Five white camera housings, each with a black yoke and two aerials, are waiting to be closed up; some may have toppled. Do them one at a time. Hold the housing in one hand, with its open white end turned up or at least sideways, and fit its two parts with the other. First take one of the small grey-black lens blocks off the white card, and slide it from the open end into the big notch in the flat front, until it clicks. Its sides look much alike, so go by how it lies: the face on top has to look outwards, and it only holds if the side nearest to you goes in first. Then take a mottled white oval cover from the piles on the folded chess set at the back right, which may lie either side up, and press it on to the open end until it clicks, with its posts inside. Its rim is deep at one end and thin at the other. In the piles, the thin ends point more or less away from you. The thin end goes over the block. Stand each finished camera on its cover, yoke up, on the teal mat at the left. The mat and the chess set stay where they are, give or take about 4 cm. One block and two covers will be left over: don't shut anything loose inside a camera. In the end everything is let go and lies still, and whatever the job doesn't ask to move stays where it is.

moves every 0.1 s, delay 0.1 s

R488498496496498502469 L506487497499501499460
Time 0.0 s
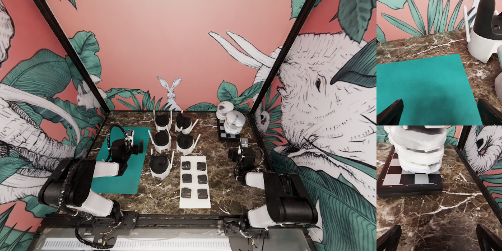C551 R584686354523548584597487480098 L422684370502542591599511493097

R477496493492497505469 L512473494498502498460
R478495493493497505483 L512472495498502498468
R477491490491499505500 L514467494498503498488
R477493485488500505500 L515472489494502498494
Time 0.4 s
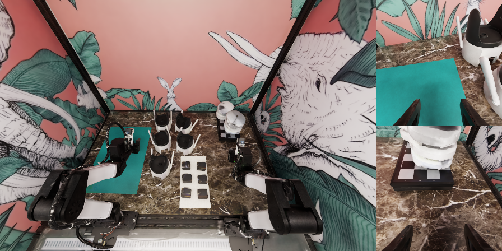C551 R578686352518554583598489486067 L425677368504541591599511491049

R471493480485500506500 L519471484492503497500
R481494484489501505500 L514475488494502497500
R485498478486502504500 L515479486493502498500
R485501472484503503500 L520484483490502498500
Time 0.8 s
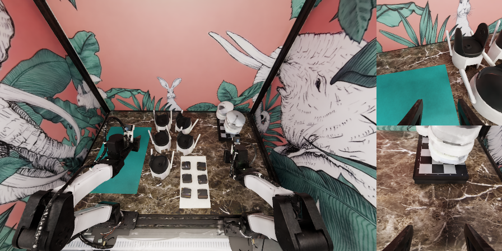C551 R569683348512562577599493491067 L431666365509542590599508486046

R478495468483502503500 L527478479490504498500
R485493476488502502500 L518477485494502498500
R488495474486503501500 L520481487493502499500
R487498470484503501500 L525488489490503499500
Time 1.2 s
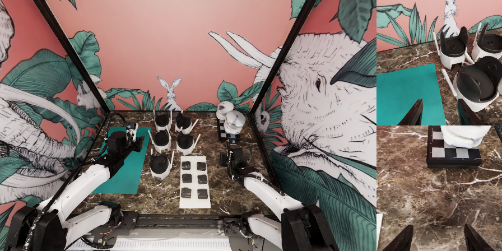C551 R562682341508573568600495494067 L439660359515548587598506480046

R480494466483502501500 L536485489489505499500
R486492474488502501500 L525486493492503499500
R488493472488503501500 L526492494491502500500
R487495470486503500500 L529498495490502501500
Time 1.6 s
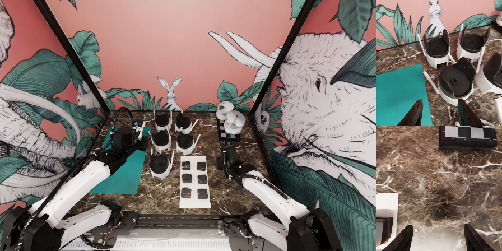C551 R555682333505582557600497497067 L450655356522553582596503472046

R480492467484502501500 L539495496490504501500
R486491475488502500500 L528494498493502500500
R487494473487503500500 L526494499493501501500
R485497469484502500500 L530496499492501501500
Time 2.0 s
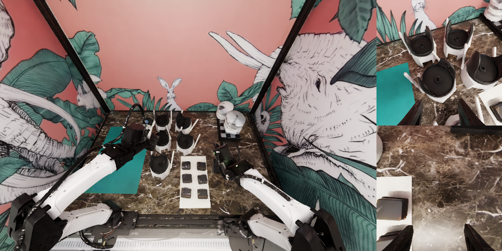C551 R548679326502588548600498498067 L461655355527560575594501465046

R478496466482501501500 L540496498492503501500
R484495473486502501500 L530497498494502501500
R485496470485502500500 L527500497494501502500
R483496467484502500500 L530500497493501502500
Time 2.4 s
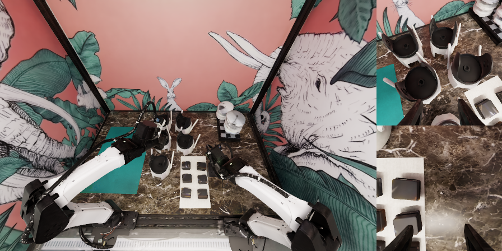C551 R541679318500593536600500500067 L473654354530566569592500460046

R478494463482501500500 L539500497493502502500
R484494470486502500500 L530500497494501502500
R487494468485503499500 L528503496495501503500
R486494465484503499500 L529505495494501503500
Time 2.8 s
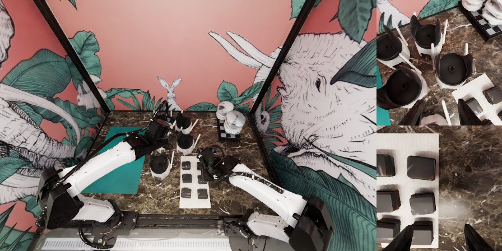C551 R533678310498597523600502502067 L485655352532571563589499455046

R482493460482502498500 L537506494494502503500
R487494468486502498500 L529505496495501502500
R492496469487503497500 L523508498496499503500
R495498471488503497500 L519508500497499503500
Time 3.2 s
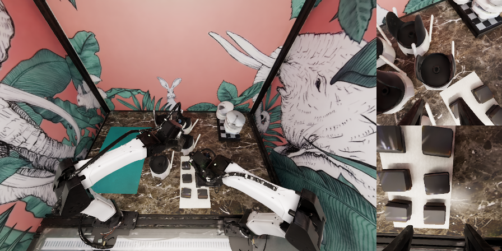C551 R526677301497599511600503503067 L496658350534575557587498451046

R493498472488502497500 L520508501497499502500
R494497476489502497500 L519508500497499502500
R497496481491502497500 L513506501498499502500
R501499487494502497500 L509504504
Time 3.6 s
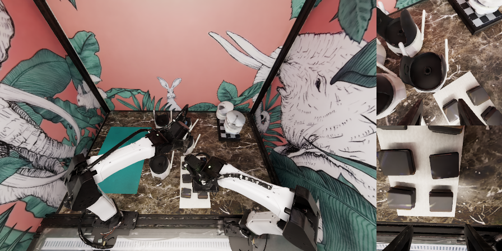C551 R522677295497600502600503503067 L502661349533577554587498450046

R503502490495502497500 L505505506
R504505493496502496500 L504505507
R505507493497501496500 L505505508
R505509494497501496500 L505504509
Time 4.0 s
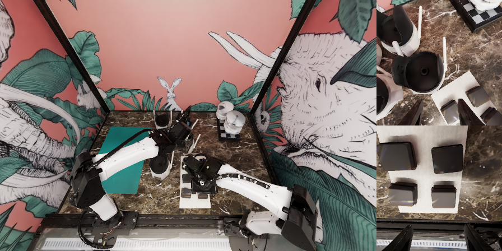C551 R521678293497600499600503501067 L504664350532578553586499450046

R505510494498500497500 L506503510
R505508495498500497500 L505501510
R505506495498500497500 L504500508
R505503495498500497500 L503497507
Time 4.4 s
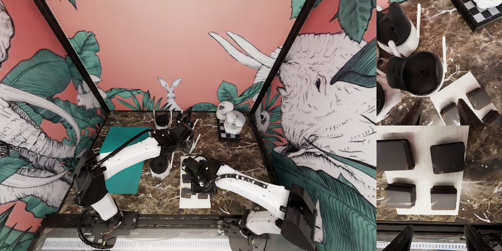C551 R521680293497600498600503501067 L505666350532579553586499450046

R506503495498500496500 L503496506
R506503495498500496500 L502496506
R506503494498500496500 L502496506
R506502495498501496500 L502497505
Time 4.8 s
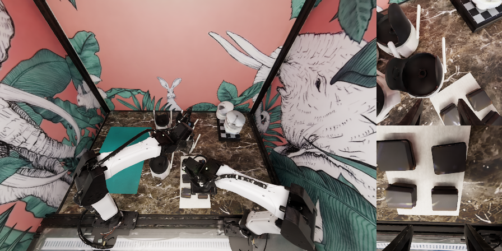C551 R521680293497600498600503501067 L505666351532578553587499450046

R506501496498501497500 L501499504
R506500497498501497500 L500500502
R504500498
R503500499
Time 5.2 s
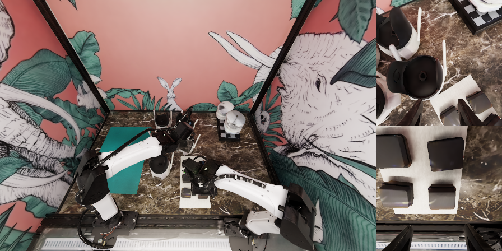C551 R522681291499600496600501501067 L506665352532578554587499451046

hold
hold
hold
R499499502
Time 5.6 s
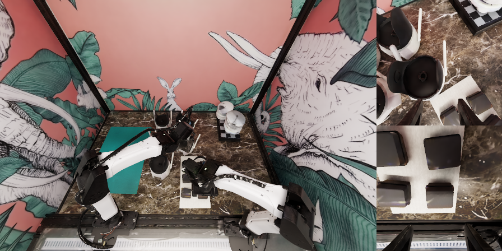C551 R523681291500600496600500501067 L506665352532578554587499451046

R499499501
hold
hold
hold
hold
R499499501
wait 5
R500510502501499501500 L503507504500498500500
R500520504 L506513508501497499500
R500529503 L509521514501497499500
R501532502 L509524517
R499528503 L508521516
R498521504502498503500 L506516515
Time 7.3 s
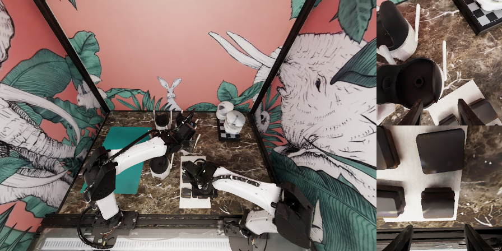C551 R523688291501600495600499501067 L509672355530578555588499452046

R497516504502498503500 L505511515
R498513503502499502500 L505508513
R499511502 L505506512
R501511501 L504505509
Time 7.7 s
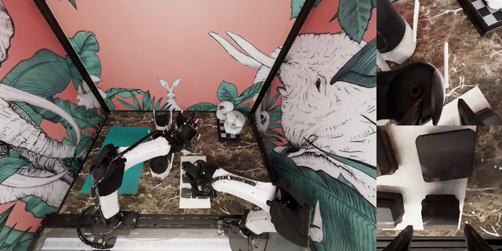C551 R523691292499600497600501501067 L510677359530578555589499454046

R502509500 L503505508
R502508500 L503506508
R502507500 L503507508
R503506499 L502506507
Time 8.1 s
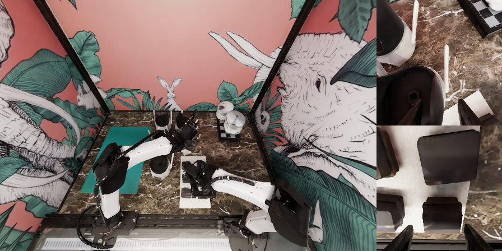C551 R522692292499600497600501501067 L511678361530577556589499454046

R503506499 L501504505
R503506499 L501502504
R503505499 L501501503
R501503500 L500501503
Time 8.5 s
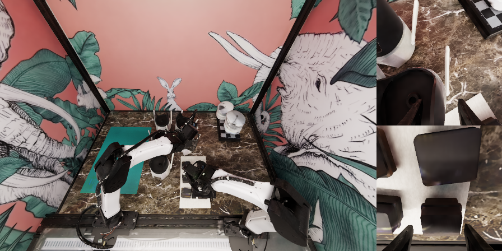C551 R523693292499600497600501501067 L512679362530577556589498454046

L500502502
L500502502
L500502501
hold
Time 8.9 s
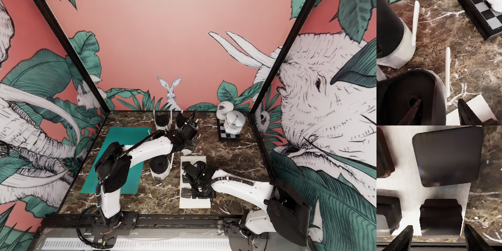C551 R523694292499600497600501501067 L511679362530577556589499455046

hold
hold
hold
hold
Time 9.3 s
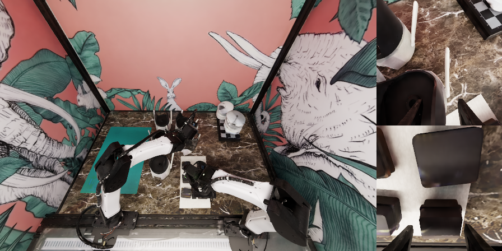C551 R523694292499600497600501502067 L512679362531577556588499453046

hold
R501500500500500500460 L499501500500499500460
R501500500500500500460 L499501500500499501460
R501500500500500500460 L499501500500499500475
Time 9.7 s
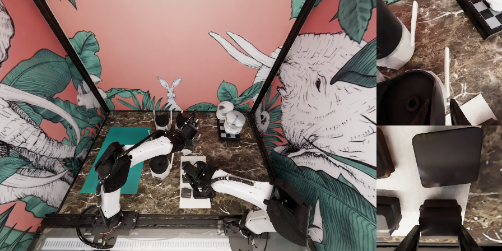C551 R523694292499600497600501502045 L512679362531577556588498453021

R500500500500500500460 L499501500500499501485
R500500500500500500460 L499501499500499501485
R500500500500500500460 L499501500500499501485
hold
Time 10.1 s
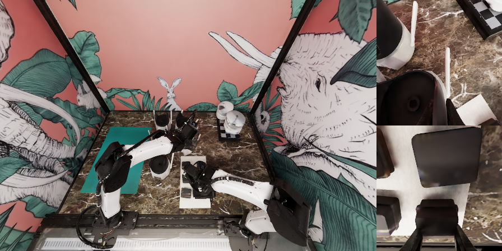C551 R523694292499600497600501502041 L512679362531577556588498453016

hold
R500490500 L496485498
R500479500 L492469496
R501464500 L492447495500499499490
R499451501 L495426496502499497490
R500459501 L498430498504499494490
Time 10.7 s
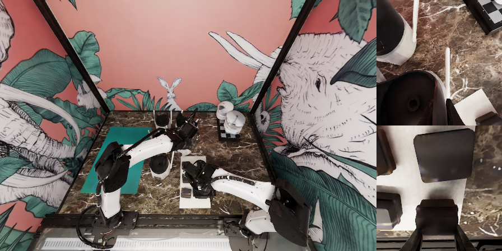C551 R523690292500600497600500502041 L510677361527580553589500453016

R509458501502501504490 L510422497507498487490
R517457501502502505490 L519423493508496482490
R524453506505504509490 L531426493508494476490
R526451510508504513490 L541427491509493471490
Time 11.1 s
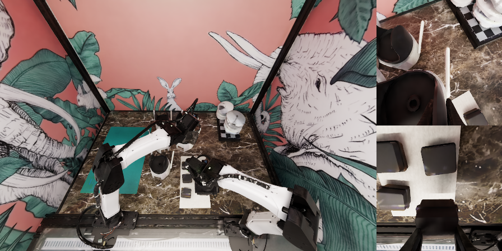C551 R525678294497600499600503499041 L513662362531577556590495456016

R530462510510504514490 L543435491509492469490
R531471509510503514490 L543438495509491466490
R530483508510503513490 L541440498509490464490
R530492508510502512490 L541441500508490463490
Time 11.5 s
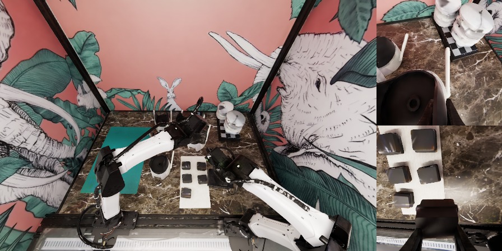C551 R536667299484598513598517491041 L526652357543568560589477461016

R529497511512502512490 L538446499507490463490
R527499516515502512490 L536453497506490463490
R525500522518501512490 L532461497504490464490
R524500526519500511490 L528467496503490465490
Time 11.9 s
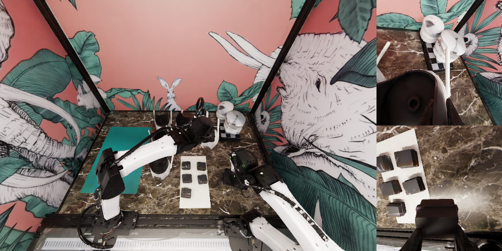C551 R550668301479595524595526482041 L537643356554552566583453468016

R512497523516497509490 L521469499503492472490
R511495526517496508490 L517470500503492472490
R513494530519496508490 L515471500502492471490
R513494528517498508490 L512472499502493474490
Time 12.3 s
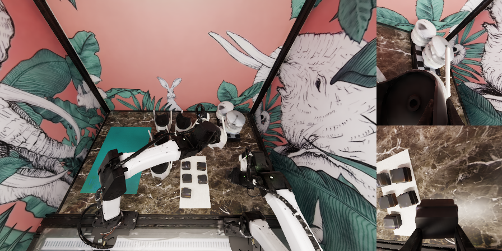C551 R560671306475591534592533479041 L542642355558541570574437476016

R515491531519498508490 L511474498502492473490
R515487535521497509490 L510474498502492471490
R513487531519498508490 L507475499502493474490
R514483534520497508490 L505476501501492473490
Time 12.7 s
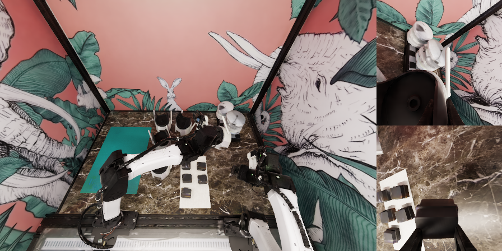C551 R569673313473585545588541476041 L545642355559533574563425483016

R515479537522497508490 L502476502501490471490
R512479533520497507490 L501475502502491474490
R514475535521497507490 L499478502502490473490
R515470537523497508490 L497480504501489472490
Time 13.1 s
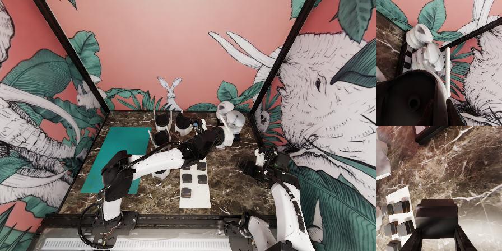C551 R575672320470578555584549477041 L545643356556525579551415490016

R512472532520497507490 L496479504502491475490
R514464535523497506490 L495480506502490474490
R515457539525496505490 L493481507502489472490
R513458535523496504490 L494479505503491475490
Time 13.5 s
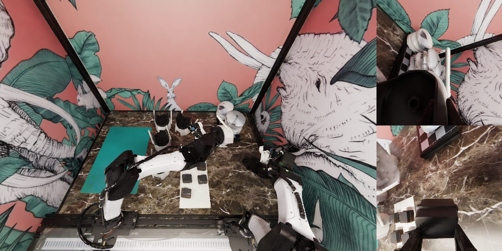C551 R581671326465570563579558480041 L543644359551518584538408497016

R515455537524496504490 L494481505503490473490
R514451537526495505490 L493481506503489471490
R511456532523496505490 L495479504503492475490
R510452533524495505490 L495482503503492473490
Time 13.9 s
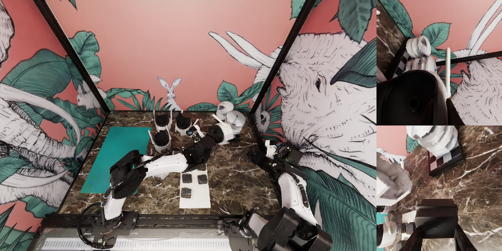C551 R586666335463559572576564488041 L541646362543511589522403501016

R509447535525493506490 L496482502504491470490
R508440539526492507490 L498483502504491466490
R506437539527491506490 L499485500504491465490
R497438534527489505490 L501482498505493464490
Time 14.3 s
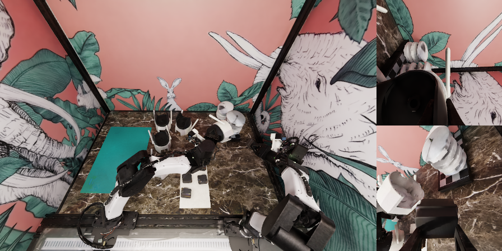C551 R590658344458545579572570498041 L539649364535504594504400502016

R491441530525488504490 L501475496506494464490
R489449523521489503490 L501468496507496466490
R484455519518489502490 L501464495507498469490
R483461516515491501490 L500465495507499471490
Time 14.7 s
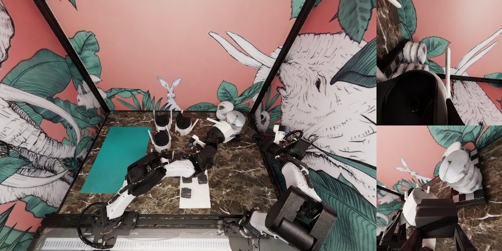C551 R591649352452531582568573512041 L539654364528497596484401501016

R483465514513491500490 L501468494506500474490
R485468512512493499490 L502472494506500477490
R489471509511494499490 L503473493505501481490
R489474508510495499490 L503473493505502483490
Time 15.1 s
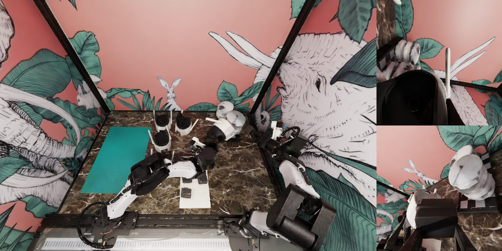C551 R587646355448525582566573519041 L539653364523491597470405498016

R489478508509495499490 L503473493505502484490
R488481508508495499490 L503474494505502483490
R489484508508496498490 L504477494505502484490
R491485506507497498490 L504477494505503485490
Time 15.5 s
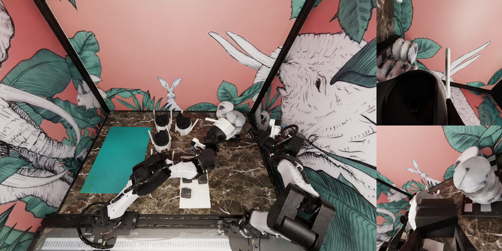C551 R585645357446523581565573522041 L538652364520489597464407497016

R494485504507498498490 L504476494505503487490
R495486503506498499490 L503474494505503488490
R496487502506498499490 L504473494505503489490
R495487502506497499490 L504474494505504489490
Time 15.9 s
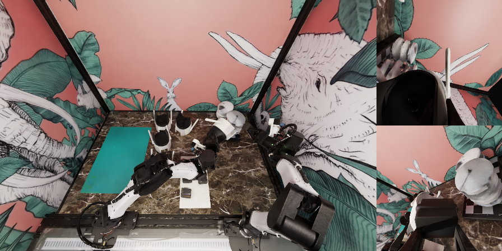C551 R584644358446522581565572523041 L538653364519488597461408496016

R495488501505497499490 L504477495504503491490
R495489501505497499490 L503483496503503494490
R496492500503498499490 L502488498502503496490
R497493499503498499490 L501491499501502498490
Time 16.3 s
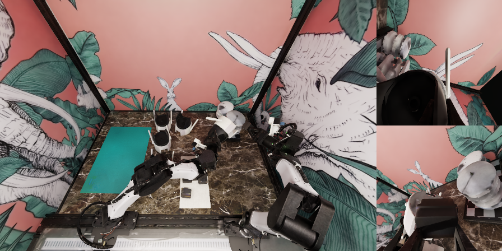C551 R583642358446520582566571526041 L539649363520484597454412494016

R498495499 L501493499
R499496499 L500494499
R499496499 L499495500
R500497499 L499495500
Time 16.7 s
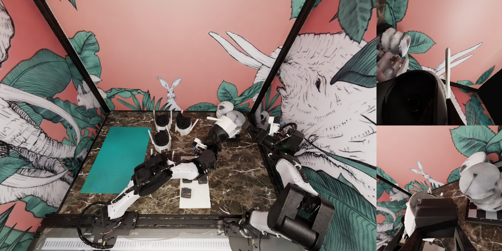C551 R583641358445519581565570528041 L540648363521483596453412495016

R500498500 L499495500
R500497500 L499495500
R500498500 L499496500
R500498500 L499497500
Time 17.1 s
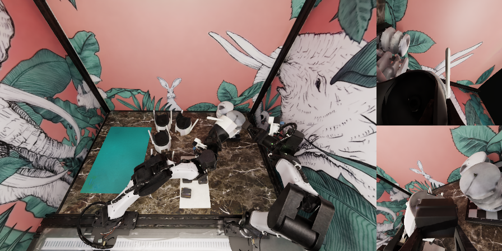C551 R583641358445519581565571528041 L540647363521483596452412495016

R500498500
R500498500
hold
hold
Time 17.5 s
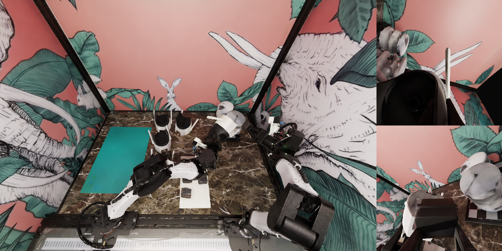C551 R583641358445519581565570528041 L540647363521483596452412495016

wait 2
R498499502 L500501500
R496499503 L501501499500501500490
R495499504499500500490 L502501499
R495499505 L503501499500502500490
R496499505 L503501499
